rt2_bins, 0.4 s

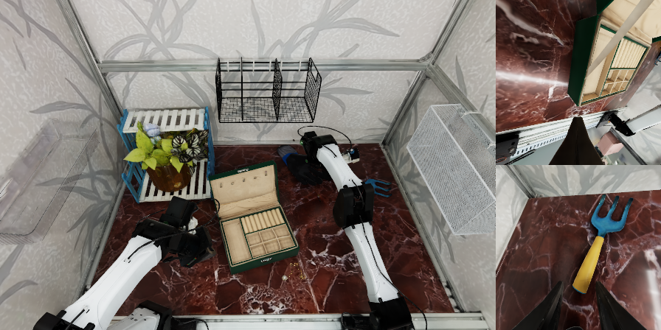R 539 -310 48, 16 -70 -70, -99 -10 -13, 45. L 186 164 122, 14 -50 -85, 40 -76 51, 0. Camera -123 56 885, 64 0 -77, -1 -100 -1

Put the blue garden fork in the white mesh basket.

0 125 122 102 128 130 125 132 128 128 128 128 128 128 255
